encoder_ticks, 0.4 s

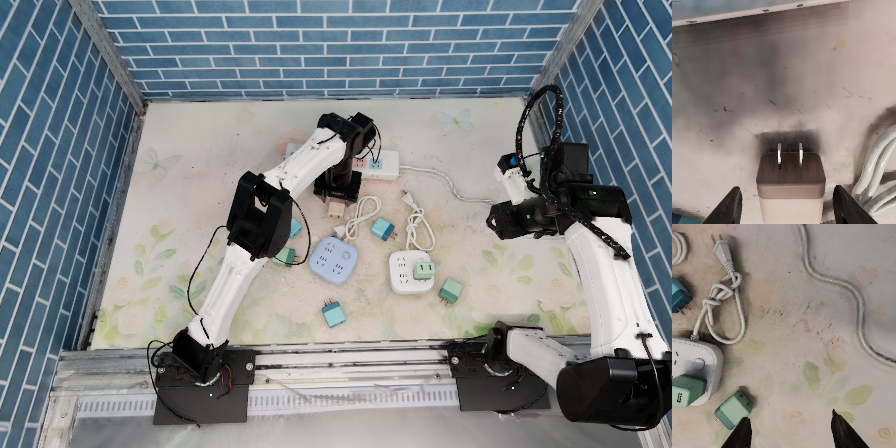R joints -6 62 63 -67 -8 -19, 239 -305 191, 39 11 -91, 25 -97 0, 48. L joints -36 145 133 -80 0 -24, 385 20 37, -3 2 -100, -23 -97 -2, 55. Camera -131 50 901, 46 -3 -89, -3 -100 1
1984,2759,2762,1282,1956,1833,48,1638,3697,3562,1136,2049,1776,55

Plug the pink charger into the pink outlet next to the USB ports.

1984,2759,2762,1282,1956,1833,47,1639,3678,3508,1191,2051,1768,56
